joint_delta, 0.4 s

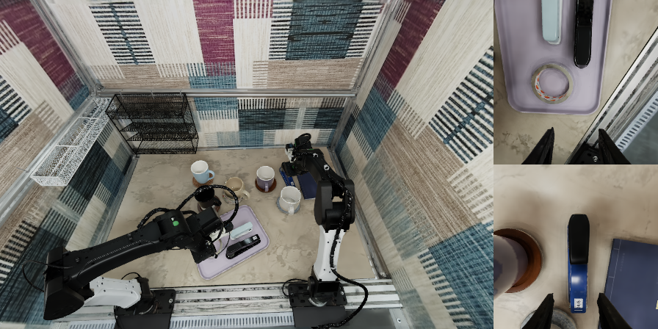R joints 1 119 97 -43 -5 -12, 498 -287 98, 40 10 -91, 23 -97 0, 44. L joints -61 78 67 -68 -1 1, 131 74 165, 10 -17 -98, -88 -48 -1, 43. Camera -103 -59 901, 63 -1 -78, -4 -100 -1

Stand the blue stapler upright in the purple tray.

R500504502497501501501 L504491499498503504501
